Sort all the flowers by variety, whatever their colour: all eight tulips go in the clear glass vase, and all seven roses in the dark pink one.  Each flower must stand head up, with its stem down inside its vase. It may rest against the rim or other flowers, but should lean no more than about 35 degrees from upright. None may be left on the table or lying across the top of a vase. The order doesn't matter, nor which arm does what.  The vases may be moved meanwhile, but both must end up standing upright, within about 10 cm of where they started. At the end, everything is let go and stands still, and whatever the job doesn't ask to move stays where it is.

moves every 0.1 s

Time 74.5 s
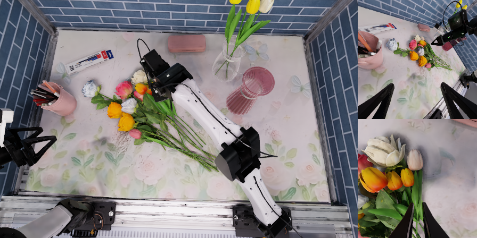C574 R488671324490594531594499534017 L407638278562554556578450462092

R504533505496499499500
R505532504496499499500
R505529503496499499500
R505529503496499499500
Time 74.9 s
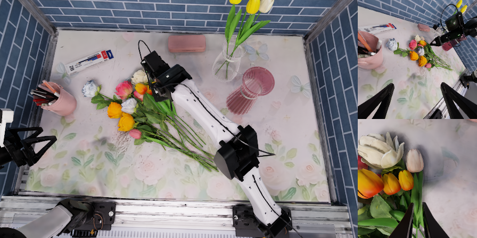C574 R488675325489594531594499534017 L407638278562554556578450462092

R505529503496499498500
R502529501496499498500
R500527500496499498500
R499522501497499499500
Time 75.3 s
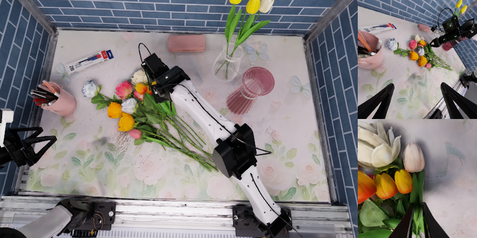C574 R488679325491595529594499534017 L407638278562554556578450462092

R499516501
R501512501
R502512502
R502512502
R502512502
R501511501
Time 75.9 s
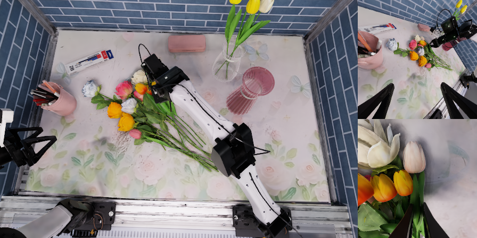C574 R488681325491595529594499534017 L407638278562554556578450462092

R500509500
R501505501
R501501502
hold
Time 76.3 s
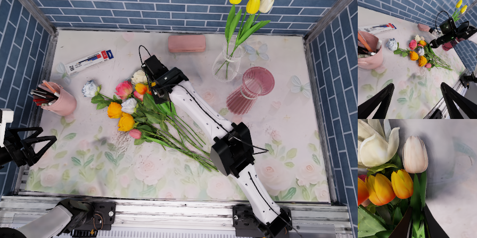C574 R488682325490596528594499535017 L407638278562554556578450462092

hold
hold
hold
hold
hold
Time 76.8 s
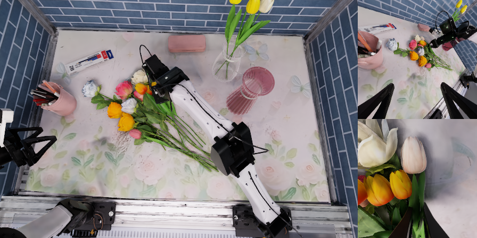C574 R488682326490596528594499535017 L407638278562554556578450462092

R500500500500500500484
R500500500500500500484
R500489501504500502500
R499479503508500503500
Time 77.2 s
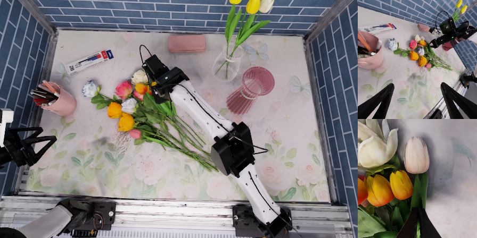C574 R488682326490595528594500535004 L407638278562554556578450462092

R494462515515500506500
R488444529521501509500
R482428545527501511498
R486435538523501509498
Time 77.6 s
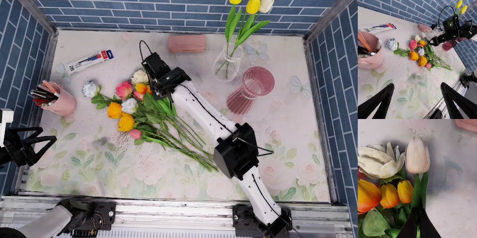C574 R485675332485590540594500535004 L407638278562554556578450462092

R484428543525501510498
R498429533524505505498
R509423527526508503498
R523423514526513499498
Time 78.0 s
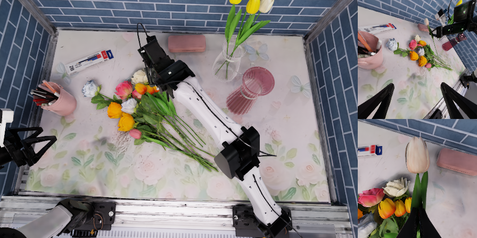C574 R484660341483580558595497532004 L407638278562554556578450462092

R532413504527516498498
R524420503524513500498
R524414503526514502498
R525417498526515501498
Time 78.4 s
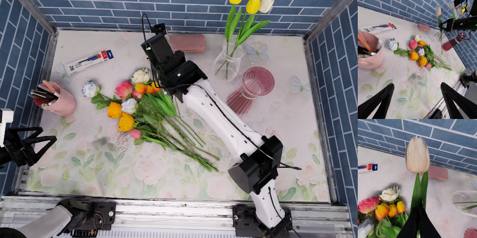C574 R492644343492569572597489521004 L407638278562554556578450462092

R531419493526517498498
R534413492527518498498
R526427495523514500498
R530427496523515500498
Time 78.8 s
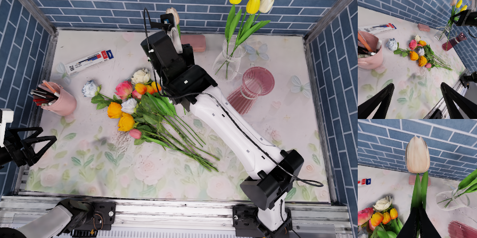C574 R500625342506552585598482504004 L407638278562554556578450462092

R534427496524516499498
R540423497525518498498
R532435496521514499498
R535429497522515500498
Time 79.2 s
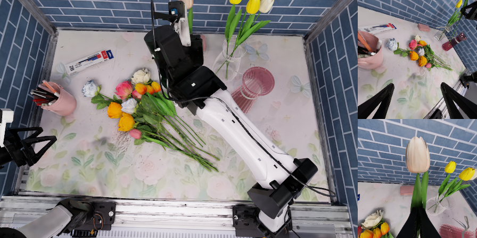C574 R508611343518536592597478489004 L407638278562554556578450462092

R540428501523516499498
R546423504526518498498
R540435502521515500498
R544432504522516500498
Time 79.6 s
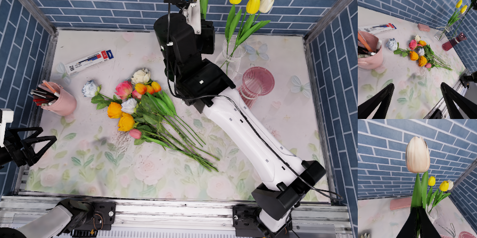C574 R516598347531519593594476474004 L407638278562554556578450462092

R546429506524516500498
R537438503520513501498
R541435506522514501498
R543432509524515501498
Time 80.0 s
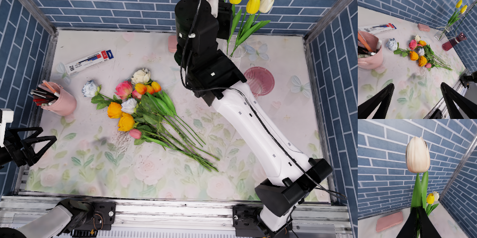C574 R527584351542502591589479459004 L407638278562554556578450462092

R544441515524514500498
R542458517520513500498
R534476515515511499498
R520483509511507500498
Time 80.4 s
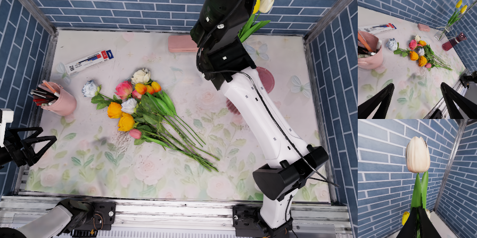C574 R540574358553486583582485445004 L407638278562554556578450462092

R513488505509504501498
R510491502507502502498
R511493502506501502498
R510496503506501502498
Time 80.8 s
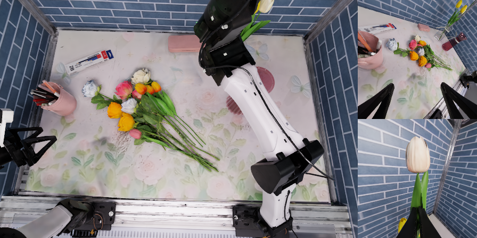C574 R544573359556483581580487442004 L407638278562554556578450462092

R508500504505500501498
R504503505504499501498
R502505506
R502507507
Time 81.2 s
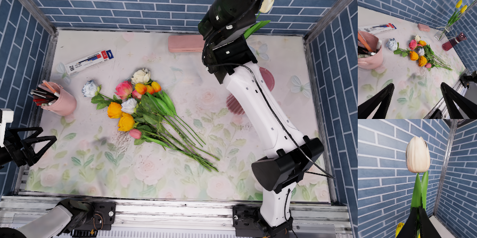C574 R546573361557481580579489440004 L407638278562554556578450462092

R502507506
R501505504
R499503502
R498503502
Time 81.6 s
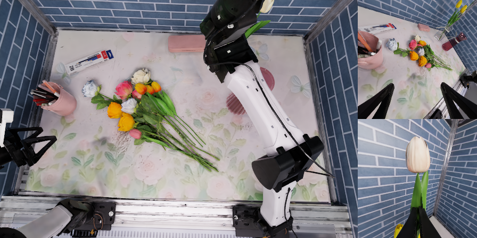C574 R547574362557480580579489440004 L407638278562554556578450462092

R497503501
R498502501
hold
R500498499
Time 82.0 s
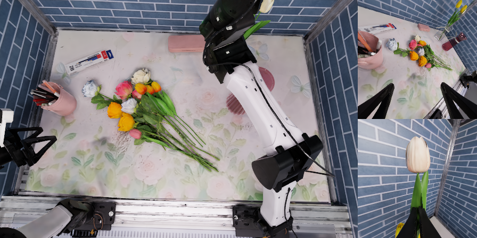C574 R546575362556480580580489441004 L407638278562554556578450462092

R500498499
R501498499
R501498499
R501498499
R501498499
R501498499
R501498499
R501498499
R501498499
R501498499
R501498499
R501498499
R501498499
R500498499
R501498499
R501498499
R500498499
R500498499
R500512499499501501498
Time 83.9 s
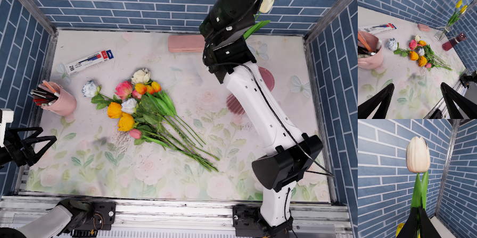C574 R546575363556480580580490442004 L407638278562554556578450462092

R501526499497501503498
R501539498497501503498
R503541495499502503498
R505534491503502504498
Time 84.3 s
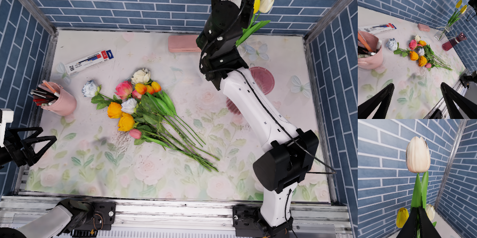C574 R545592364555486582580483443004 L407638278562554556578450462092

R506527488506502505498
R507522487508502506498
R507520486509501506498
R507521486509501506498
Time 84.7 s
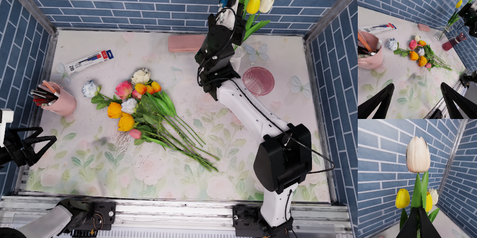C574 R546607362555487582581482443004 L407638278562554556578450462092

R507523486509502505498
R507524487508502505498
R507528488508502505498
R505530491505502504498
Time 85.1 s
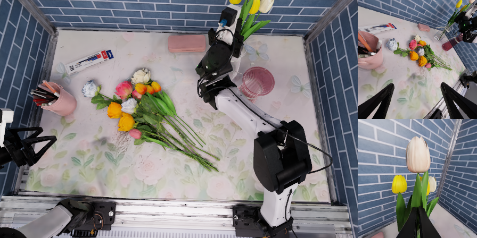C574 R548615359556484582581487442004 L407638278562554556578450462092

R504531493504502503498
R502528497503501502498
R502527498
R501522499500501501526
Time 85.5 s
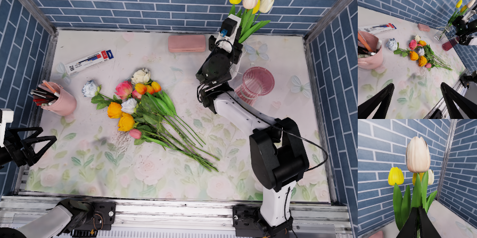C574 R548620357556483581581490442007 L407638278562554556578450462092

R501517500500501501526
R500514500499501500518
R500515501
R500516501
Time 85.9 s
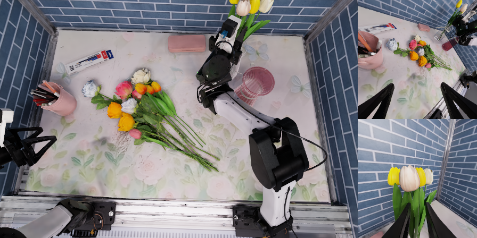C574 R548620357556482581581492442028 L407638278562554556578450462092

R500516501
R492514488
R484509475
R478500465
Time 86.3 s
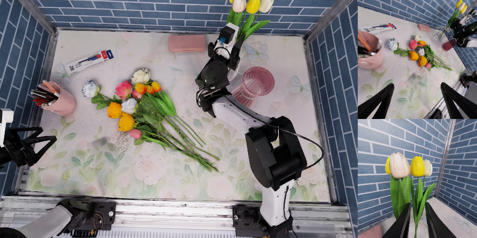C574 R548627354558485580580488441028 L407638278562554556578450462092

R478489469
R477478466499498502500
R481471462496496503500
R483470460494495503500
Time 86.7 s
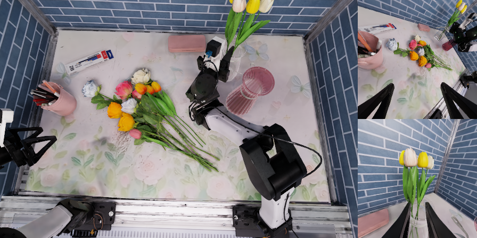C574 R540628345554489583582483445028 L407638278562554556578450462092

R479476462489492504500
R478487466484489503500
R480499469478488501500
R482505470476487499500
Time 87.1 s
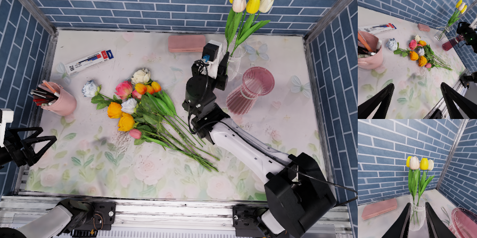C574 R533622335546502589587480455028 L407638278562554556578450462092

R482510472474485499500
R481512472473484499500
R481509472473484500500
R481502471474484501500
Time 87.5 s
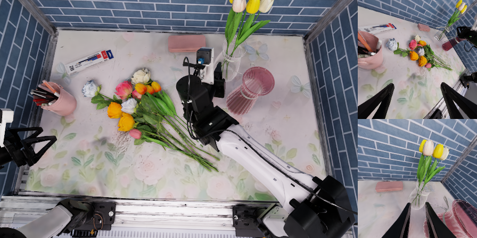C574 R528628329533525591592470475028 L407638278562554556578450462092

R482499470475484502500
R483498469475484502500
R483499468475484502500
R483500467475484501500
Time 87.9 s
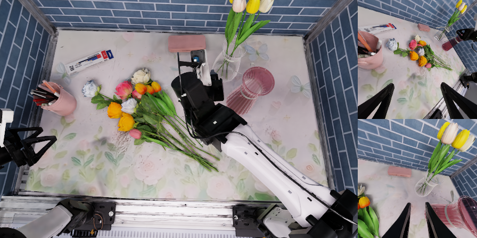C574 R523631323520548585594467496028 L407638278562554556578450462092

R483499466475483501500
R484499466475483502500
R484499467475483502500
R484501467475484501500
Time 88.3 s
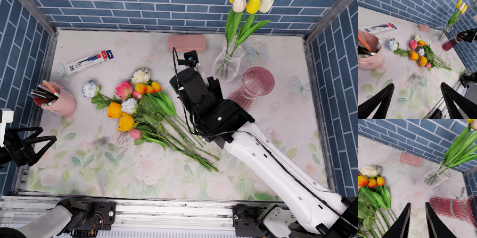C574 R518632316508565576594470515028 L407638278562554556578450462092

R485505468475483500500
R486511468474483499500
R487515467472482498500
R487514467472482498500
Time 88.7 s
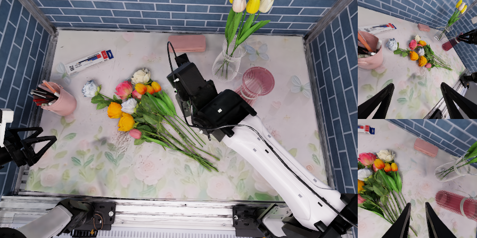C574 R512635308495582557591480537028 L407638278562554556578450462092

R489510469474483498500
R492508471477485498500
R495506473480487498500
R498503478486490498500
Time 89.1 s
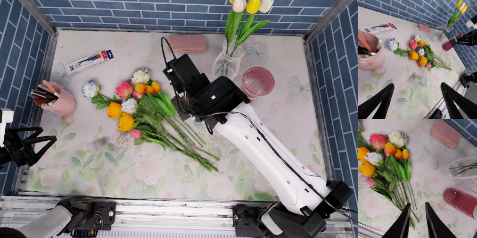C574 R508638303489592538585489551028 L407638278562554556578450462092

R500501481488491499500
R500499484489492499500
R498498486490492500500
R497499486489492499500
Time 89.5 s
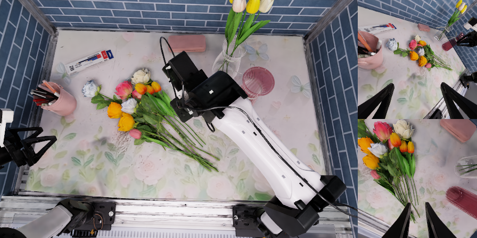C574 R507639300488595529582493557028 L407638278562554556578450462092

R498500484489492499500
R499499486491493499500
R502497488493495499500
R502495491496496500500
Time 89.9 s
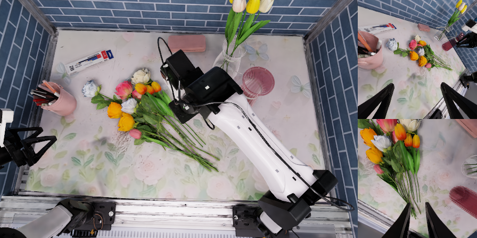C574 R506641298487597522580497560028 L407638278562554556578450462092

R502494493497497500500
R502495494498497500500
R502495494498497500500
R502495496
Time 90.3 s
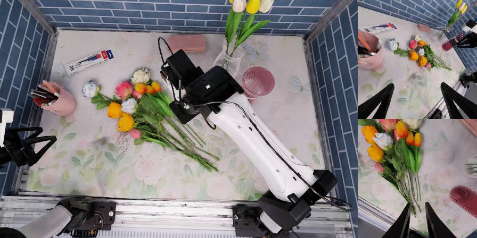C574 R506640297487597519579498562028 L407638278562554556578450462092

R501496497
R501497498
hold
hold
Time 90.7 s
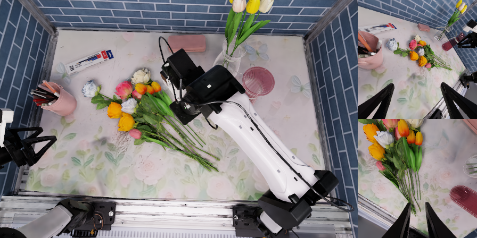C574 R506640296486597518578499563028 L407638278562554556578450462092

hold
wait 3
R494510507500501500490
R488522514500501499490
R484530518500501499494
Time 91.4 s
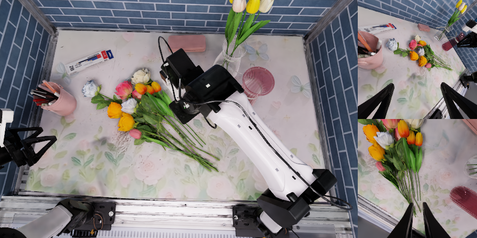C574 R505641297487597518578499563019 L407638278562554556578450462092

R479539523499502499500
R478542524
R478536523
R478535523501503500500
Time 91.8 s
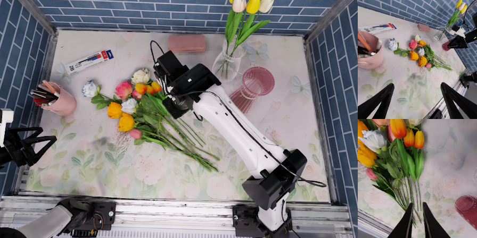C574 R500653303488598516578499563019 L407638278562554556578450462092

R477534524501503500500
R478533523501503500500
R480538521500503500500
R481541519500503499500
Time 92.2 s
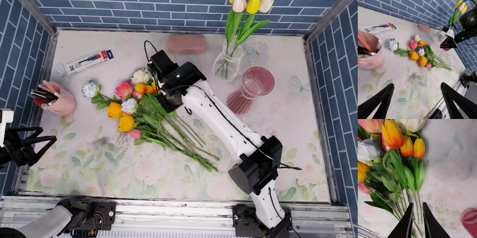C574 R495663310488598516579499561019 L407638278562554556578450462092

R483537517
R486538513
R491536509
R492533507
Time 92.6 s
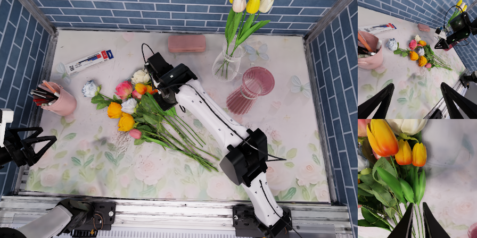C574 R492671314488598517579499561019 L407638278562554556578450462092

R494535505
R496536503
R498533501498502498500
R498530500498502498500
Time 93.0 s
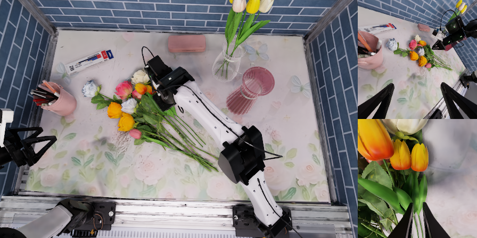C574 R490676316487598518580499561019 L407638278562554556578450462092

R498527500
R499525499498501498500
R500526498498501498500
R500526497498501497500
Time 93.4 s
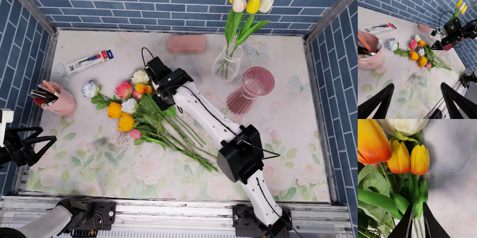C574 R490679317487597519580499560019 L407638278562554556578450462092

R500526498498501497500
R500524501498501497500
R500522500498501498500
R500517500
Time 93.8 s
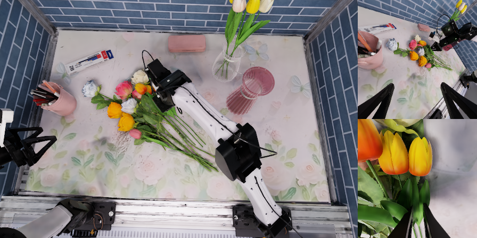C574 R490682317488598517580499560019 L407638278562554556578450462092

R499512500
R499511500
R499511500
R499511500
R500511499
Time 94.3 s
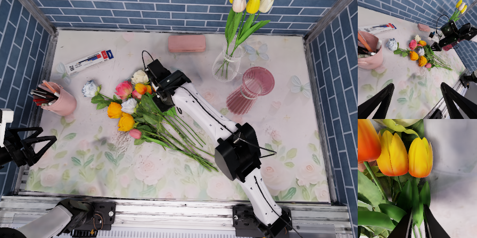C574 R490683317488598517580499560019 L407638278562554556578450462092

R500509499
R500505499
R500502499
hold
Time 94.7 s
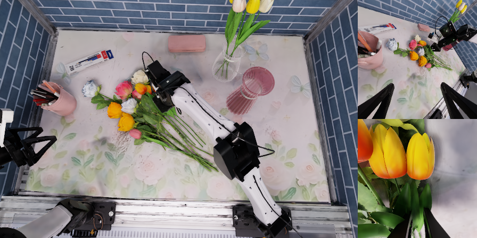C574 R489685317488598517580499560019 L407638278562554556578450462092

hold
hold
hold
hold
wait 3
